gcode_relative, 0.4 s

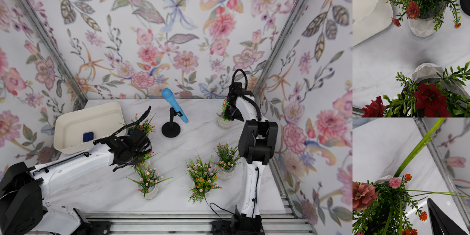R 525 -400 97, 28 -32 -91, -50 -85 14, 61. L 276 151 103, 38 16 -91, 2 -99 -16, 11. Camera -58 -59 794, 64 0 -77, -1 -100 0

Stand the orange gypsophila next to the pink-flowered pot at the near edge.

T1 G91 G1 X6.5 Y-1.4 Z-23.9 A0.0 B1.9 C-0.2 S57.2
T2 G91 G1 X-73.3 Y50.4 Z0.9 A-0.1 B-0.2 C0.2 S0.0
